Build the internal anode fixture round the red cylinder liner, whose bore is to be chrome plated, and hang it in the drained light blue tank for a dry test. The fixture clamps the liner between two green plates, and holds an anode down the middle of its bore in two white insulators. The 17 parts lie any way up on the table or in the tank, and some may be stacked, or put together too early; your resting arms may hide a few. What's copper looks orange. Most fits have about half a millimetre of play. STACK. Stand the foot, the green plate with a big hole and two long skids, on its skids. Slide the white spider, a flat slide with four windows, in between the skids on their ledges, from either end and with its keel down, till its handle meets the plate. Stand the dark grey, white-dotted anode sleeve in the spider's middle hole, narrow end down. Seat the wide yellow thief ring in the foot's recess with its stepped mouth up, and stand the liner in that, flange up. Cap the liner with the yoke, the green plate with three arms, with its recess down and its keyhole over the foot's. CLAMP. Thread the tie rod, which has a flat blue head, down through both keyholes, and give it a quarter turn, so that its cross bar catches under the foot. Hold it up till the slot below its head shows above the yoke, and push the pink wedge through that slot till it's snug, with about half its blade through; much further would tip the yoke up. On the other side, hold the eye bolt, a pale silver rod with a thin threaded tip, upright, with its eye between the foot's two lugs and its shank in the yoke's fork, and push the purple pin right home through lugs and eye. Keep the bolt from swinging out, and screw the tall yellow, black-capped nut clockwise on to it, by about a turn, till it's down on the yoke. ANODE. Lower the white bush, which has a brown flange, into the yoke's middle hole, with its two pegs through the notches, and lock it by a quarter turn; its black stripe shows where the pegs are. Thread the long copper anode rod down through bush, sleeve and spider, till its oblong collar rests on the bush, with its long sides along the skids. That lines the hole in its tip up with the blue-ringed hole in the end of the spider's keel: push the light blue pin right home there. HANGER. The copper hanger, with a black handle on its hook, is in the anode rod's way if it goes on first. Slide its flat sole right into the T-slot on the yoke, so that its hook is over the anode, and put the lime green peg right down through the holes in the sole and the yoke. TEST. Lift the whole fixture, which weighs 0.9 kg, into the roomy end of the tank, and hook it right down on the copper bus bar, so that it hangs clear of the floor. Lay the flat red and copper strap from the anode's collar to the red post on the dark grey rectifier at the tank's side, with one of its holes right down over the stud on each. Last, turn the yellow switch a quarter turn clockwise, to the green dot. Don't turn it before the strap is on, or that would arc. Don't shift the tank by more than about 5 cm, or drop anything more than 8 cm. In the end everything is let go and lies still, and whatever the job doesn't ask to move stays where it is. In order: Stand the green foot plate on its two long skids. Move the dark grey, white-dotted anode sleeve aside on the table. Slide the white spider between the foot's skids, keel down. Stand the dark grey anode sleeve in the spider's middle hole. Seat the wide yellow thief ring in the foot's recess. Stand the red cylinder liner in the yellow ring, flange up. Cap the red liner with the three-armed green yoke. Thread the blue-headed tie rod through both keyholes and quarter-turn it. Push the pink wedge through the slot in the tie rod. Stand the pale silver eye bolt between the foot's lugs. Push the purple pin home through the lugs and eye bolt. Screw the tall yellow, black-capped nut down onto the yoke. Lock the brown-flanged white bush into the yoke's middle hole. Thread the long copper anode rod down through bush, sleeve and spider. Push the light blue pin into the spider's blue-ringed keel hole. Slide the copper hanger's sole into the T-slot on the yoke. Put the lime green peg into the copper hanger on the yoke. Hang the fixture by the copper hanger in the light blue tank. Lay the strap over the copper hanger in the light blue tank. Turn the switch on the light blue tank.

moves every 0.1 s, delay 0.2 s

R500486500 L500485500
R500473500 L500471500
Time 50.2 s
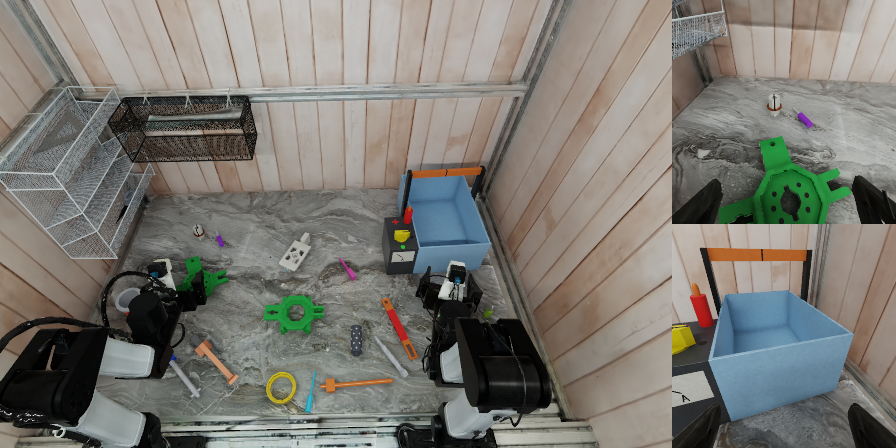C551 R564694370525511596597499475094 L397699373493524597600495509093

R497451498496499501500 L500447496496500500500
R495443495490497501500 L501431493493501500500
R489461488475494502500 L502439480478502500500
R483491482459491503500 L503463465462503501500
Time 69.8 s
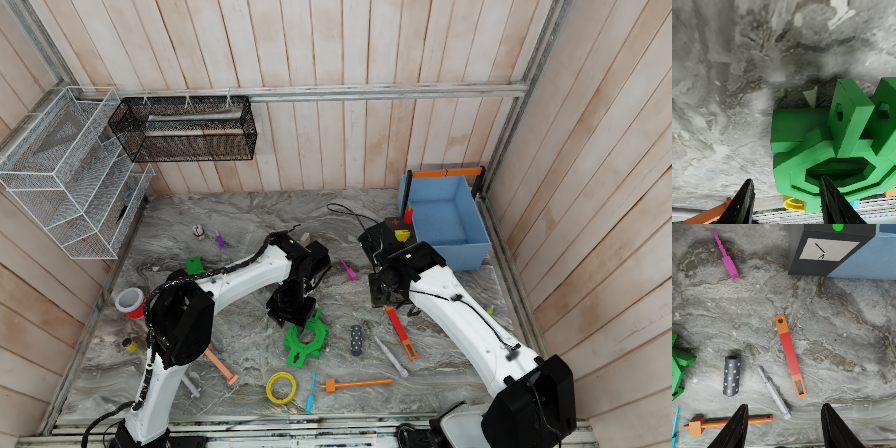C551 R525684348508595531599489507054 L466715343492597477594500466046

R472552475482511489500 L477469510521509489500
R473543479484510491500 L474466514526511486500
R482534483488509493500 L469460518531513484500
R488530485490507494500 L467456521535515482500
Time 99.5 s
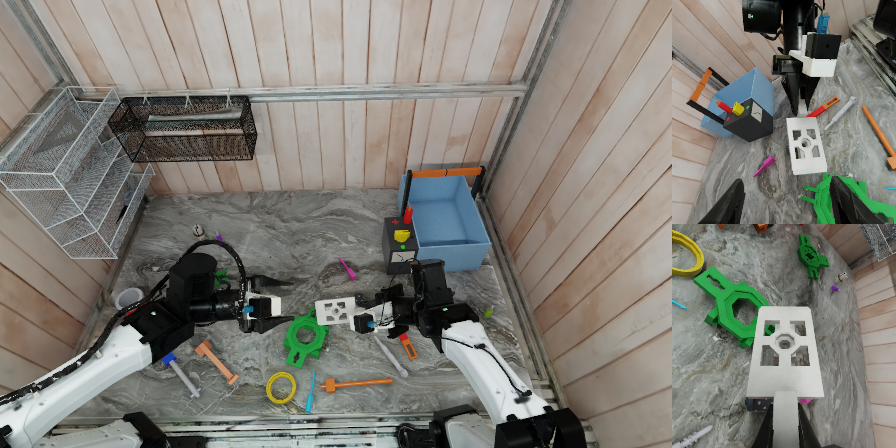C551 R509689344424556533487437577014 L474666336590538523501550413061

L482520457468512522500
L478511454468512520500
L476505453467513518500
L473508468467513514500
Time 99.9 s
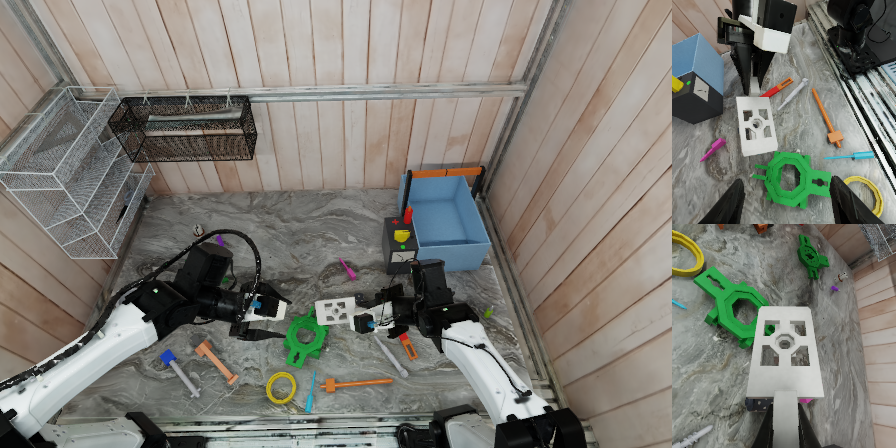C551 R509689344424556533487437577014 L471672328580560502485523404061

L470510483466513510500
L470519510473510500500
L472523526480508491500
L473526535489505484500
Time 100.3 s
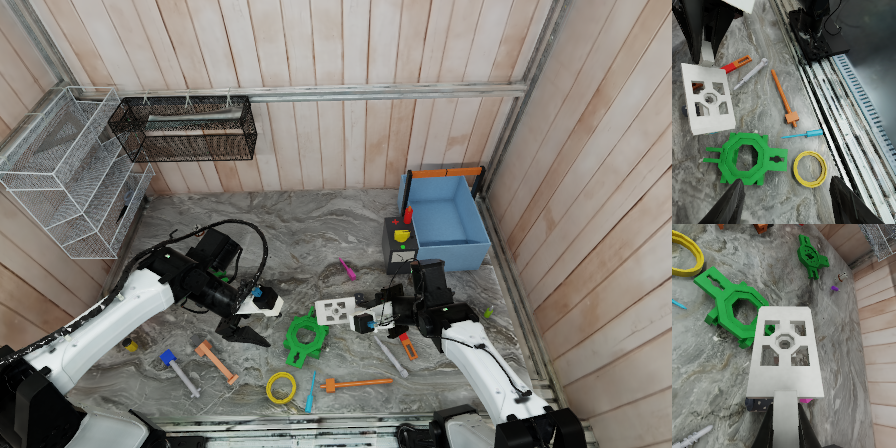C551 R509689344424556533487437577014 L464677326570568477476492403061

L476525540496503479500
L482532537501501478500
L488539534504500478500
L500539520506501482500
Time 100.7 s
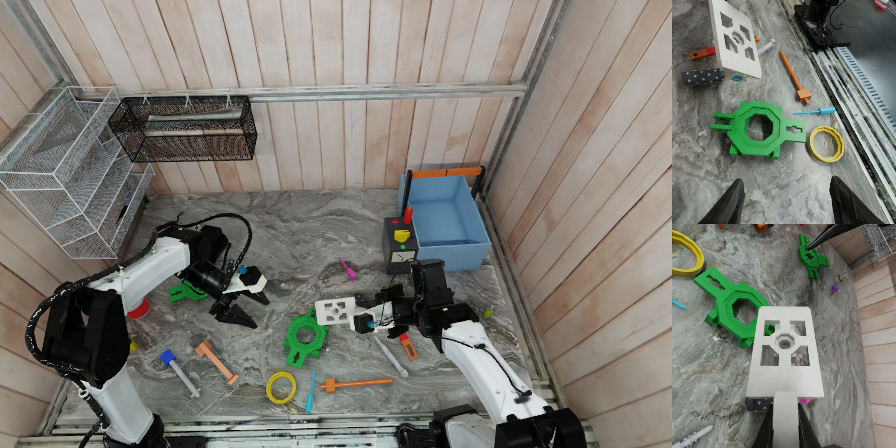C551 R509689344424556533487437577014 L453691341576557469474482405061

L509537511507501485500
L514526501505502489500
L515519498503501491500
L515513495501501493500
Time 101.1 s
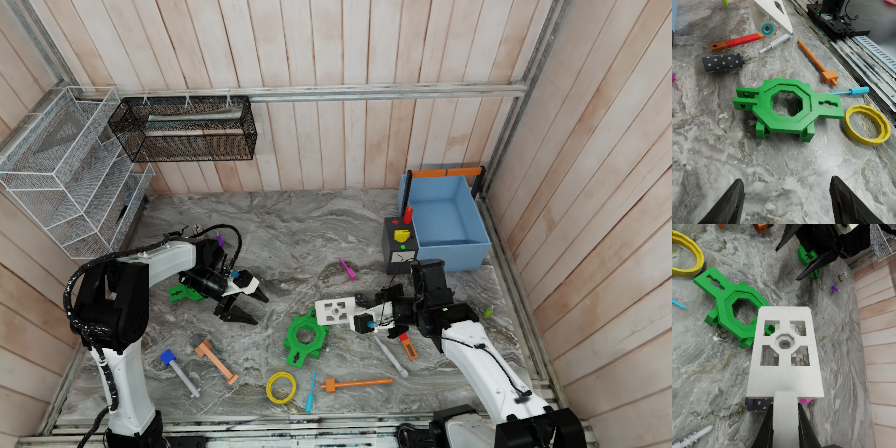C551 R509689344424556533487437577014 L450707349583548472473492404061

L514510492499501495500
L512507491497501496500
L511507491495500496500
L510507489494500496500
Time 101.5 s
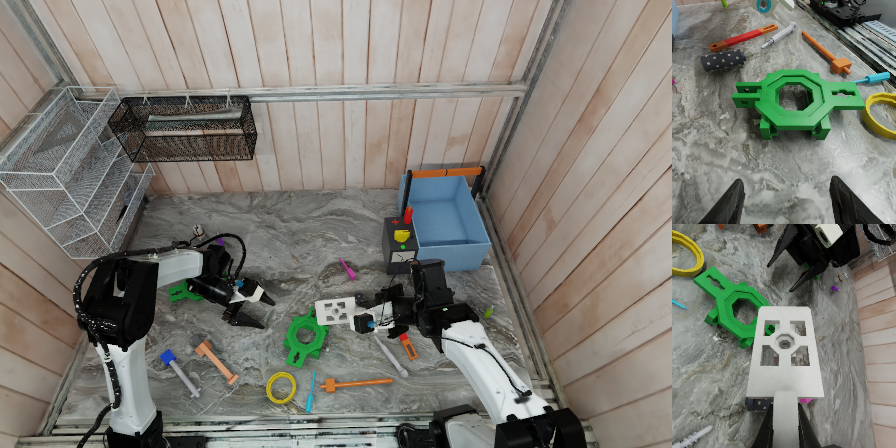C551 R509689344424556533487437577014 L453713350584547474471501404061

L510507488493500496500
L511507488493500497500
L511506488493500497500
L511505488493500497500
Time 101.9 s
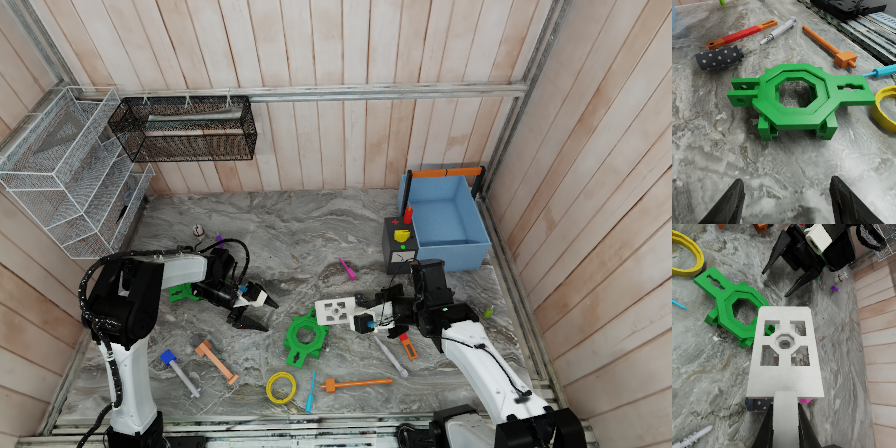C551 R509689344424556533487437577014 L455717350585547475470503405061

L511505488493500497500
L511504487493500497500
L511504487493500497500
L511502487493500497500
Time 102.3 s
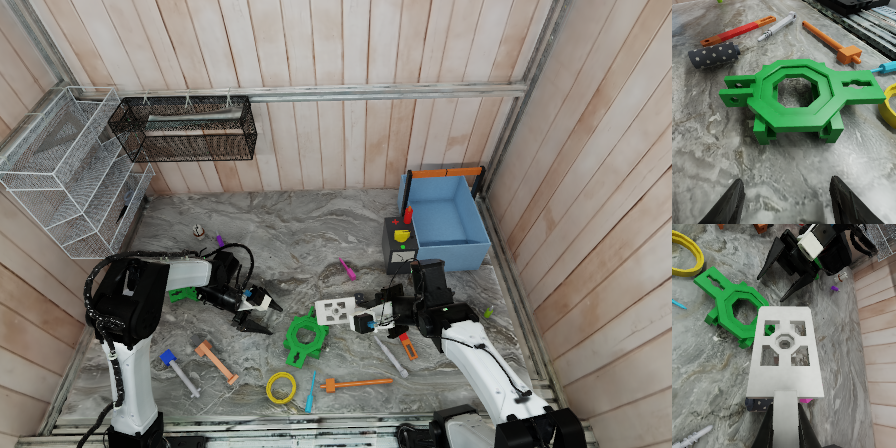C551 R509689344424556533487437577014 L457720349585547475470504405061

L511501488493500497500
L512500487492500497500
L512499487492500497500
L513498487492500497500
